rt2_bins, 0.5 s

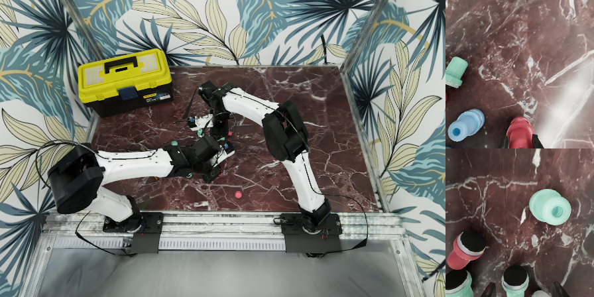R 345 24 43, 2 16 -99, 100 8 4, 44. L 184 16 62, 29 -43 -86, -84 -54 -1, 16. Camera -159 -24 879, 46 2 -89, 1 -100 -2

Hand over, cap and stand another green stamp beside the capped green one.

0 126 126 115 123 134 128 131 128 128 128 128 129 128 255
